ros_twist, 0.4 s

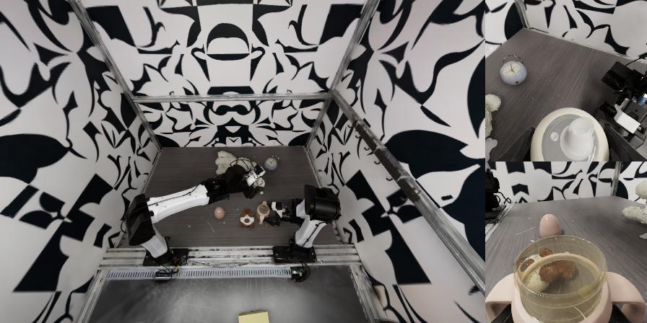R 198 -179 53, 24 96 -12, 97 -25 -2, 67. L 261 -139 247, 40 -76 -51, -89 -45 -2, 59. Camera -135 -57 893, 64 -1 -77, -2 -100 0

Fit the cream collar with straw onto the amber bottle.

right_twist: {linear: {x: 0.000, y: 0.000, z: 0.000}, angular: {x: 0.00, y: 0.00, z: 0.00}}
right_gripper: {position: 0.056}
left_twist: {linear: {x: -0.090, y: -0.025, z: -0.028}, angular: {x: -0.09, y: -0.06, z: 0.10}}
left_gripper: {position: 0.048}
